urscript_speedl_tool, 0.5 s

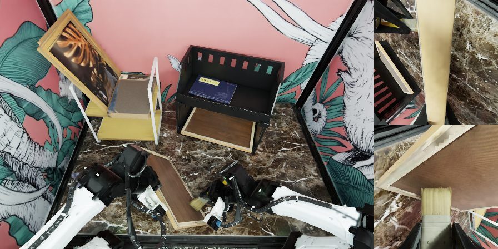R 75 778 291, -64 75 17, -67 -65 35, 37. L -94 685 296, 44 85 29, -73 53 -43, 14. Camera 880, 0 77 63, 100 0 0

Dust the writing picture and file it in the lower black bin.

speedl(in_tool([-0.048, 0.000, -0.101, 0.01, -0.06, 0.07]), a=5) # right
rq_move(255) # right
speedl(in_tool([-0.003, -0.050, -0.075, 0.00, -0.01, 0.00]), a=5) # left
rq_move(255) # left
